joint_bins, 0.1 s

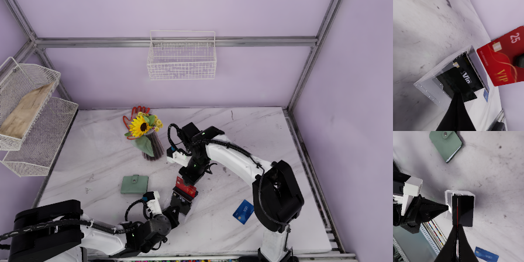R joints 37 104 87 -65 -20 -14, 257 -34 134, -12 35 -93, 78 -55 -31, 0. L joints -71 94 23 33 -33 -81, 191 6 47, 72 -46 -52, 10 -68 73, 0. Camera -115 -65 882, 63 -1 -78, -2 -100 0

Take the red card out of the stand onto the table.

128 127 127 127 128 128 0 128 128 128 129 128 127 0
